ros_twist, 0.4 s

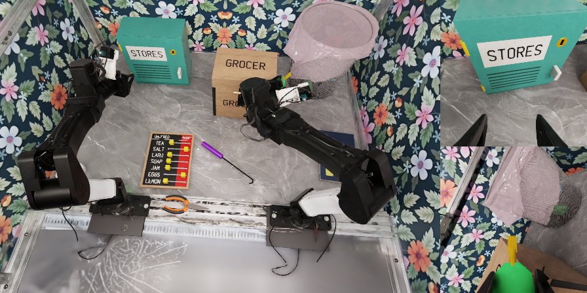R 350 -199 267, 88 -42 -22, -40 -40 -82, 36. L 390 318 218, 88 -19 -44, -21 -98 0, 49. Camera -197 -49 878, 46 3 -89, 7 -100 0

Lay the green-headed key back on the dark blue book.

right_twist: {linear: {x: -0.015, y: -0.129, z: -0.064}, angular: {x: -0.24, y: 0.28, z: -0.29}}
right_gripper: {position: 0.030}
left_twist: {linear: {x: 0.000, y: 0.000, z: 0.000}, angular: {x: 0.00, y: 0.00, z: 0.00}}
left_gripper: {position: 0.050}
